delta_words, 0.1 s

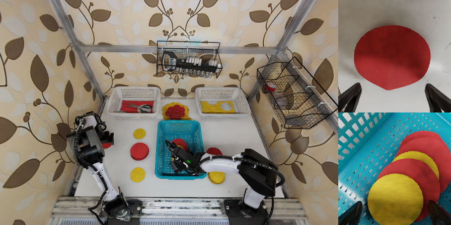R 62 872 340, -23 85 47, 79 -12 60, 93. L -396 876 436, 2 100 -6, 99 -1 16, 92. Camera 900, 0 79 62, 100 0 0

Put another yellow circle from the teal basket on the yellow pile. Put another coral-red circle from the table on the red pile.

R left 1 down 3 away 3 tipaway 0 open 1 L left 1 down 6 away 2 cw 1 open 1
